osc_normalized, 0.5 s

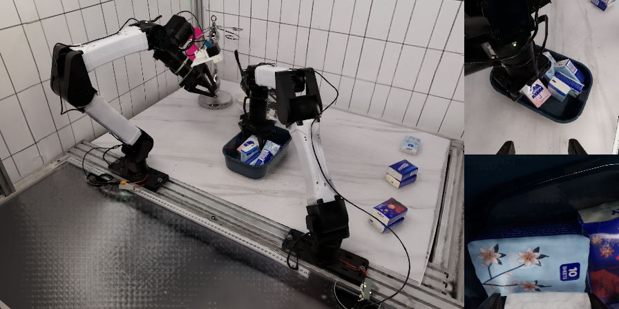R 301 48 43, -3 2 -100, -31 -95 -1, 62. L 208 155 246, 32 -69 -65, -91 -42 0, 42. Camera -589 -391 718, 69 41 -59, 52 -86 1

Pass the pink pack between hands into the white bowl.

[-0.002, 0.005, 0.003, 0.005, 0.001, -0.005, -0.37, 0.000, 0.000, 0.000, 0.000, 0.000, 0.000, 0.05]
